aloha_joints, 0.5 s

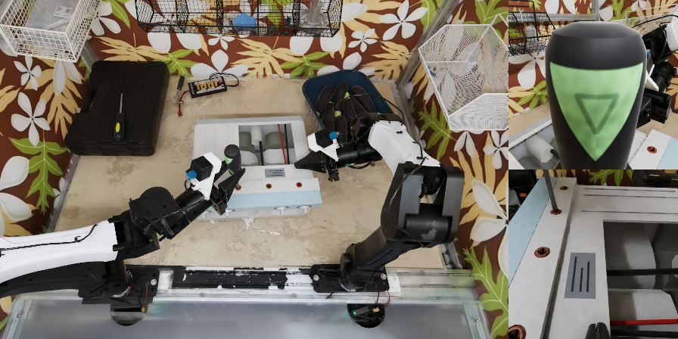R joints -5 92 63 -76 -67 -106, 252 -170 180, -3 93 -37, 100 3 0, 0. L joints -69 59 31 30 -22 2, 187 -10 288, 67 -74 2, -74 -67 -1, 29. Camera -113 -36 834, 48 -2 -88, -2 -100 1
[-1.205, 1.027, 0.544, 0.530, -0.378, 0.029, 0.32, -0.088, 1.606, 1.102, -1.319, -1.176, -1.858, 0.00]

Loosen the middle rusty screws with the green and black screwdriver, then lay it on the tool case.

[-1.434, 1.264, 0.679, 0.632, -1.057, 0.038, 0.00, -0.087, 1.611, 1.080, -1.282, -1.099, -1.851, 0.00]
